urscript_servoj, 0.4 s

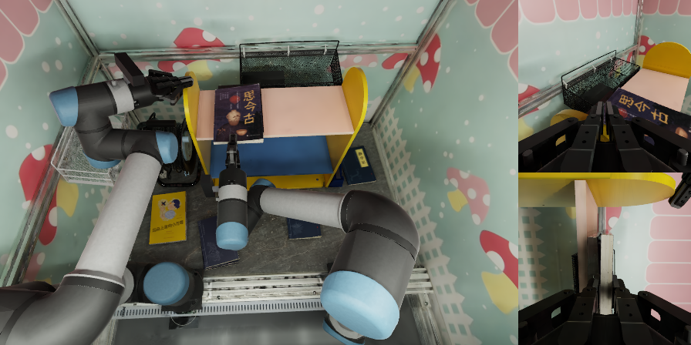R joints -124 -76 118 -223 -147 -90, 352 93 430, 100 -1 1, -1 0 100, 11. L joints -186 -106 114 -163 -135 19, 465 213 555, 56 -77 -29, -81 -58 -1, 4. Camera -103 46 1075, 48 -3 -88, -4 -100 1
servoj([-2.1592, -1.3220, 2.0668, -3.8943, -2.5651, -1.5789]) # right
rq_move(221) # right
servoj([-3.2544, -1.8508, 1.9845, -2.8473, -2.3507, 0.3261]) # left
rq_move(243) # left

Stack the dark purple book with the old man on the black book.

servoj([-2.1597, -1.3189, 2.0700, -3.8963, -2.5641, -1.5785]) # right
rq_move(245) # right
servoj([-3.2530, -1.8495, 1.9888, -2.8348, -2.3483, 0.3267]) # left
rq_move(244) # left
